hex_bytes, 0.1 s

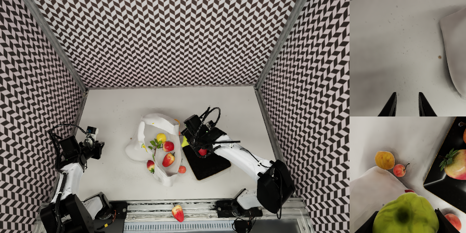R 56 828 406, -25 86 45, 59 50 -63, 67. L -388 864 396, 17 67 72, 97 0 -24, 29. Camera 978, -2 84 54, 100 2 0

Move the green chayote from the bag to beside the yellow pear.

9357968777D37CF811B6D800800800800800800B10
